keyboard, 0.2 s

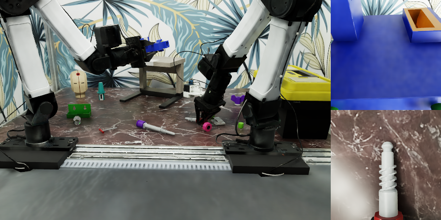R 127 336 870, -28 92 27, 71 1 70, 22. L -44 95 955, 66 -12 74, -19 -98 1, 26. Camera 354, 0 32 95, 100 0 0

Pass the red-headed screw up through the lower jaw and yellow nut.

R> a1 r33 w4 q1 l2 x22 L> x26
